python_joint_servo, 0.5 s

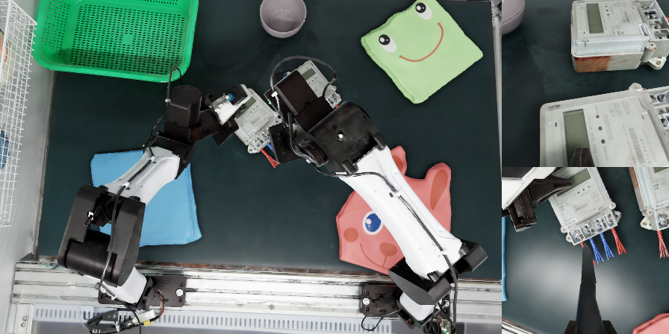R joints 41 120 130 -86 -2 23, 328 -4 226, 16 19 -97, 34 -93 -13, 18. L joints -16 112 56 15 31 26, 429 97 63, 48 -67 -56, -82 -58 -2, 0. Camera 175 59 940, 13 1 -99, 4 -100 0
right.servo_j([0.715, 2.094, 2.274, -1.493, -0.032, 0.403])
right.gripper.move(0.018)
left.servo_j([-0.272, 1.949, 0.970, 0.265, 0.539, 0.448])
left.gripper.move(0.000)

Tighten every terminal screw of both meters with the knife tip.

right.servo_j([0.749, 2.126, 2.330, -1.475, -0.018, -0.938])
right.gripper.move(0.000)
left.servo_j([-0.273, 1.956, 0.971, 0.230, 0.534, 0.452])
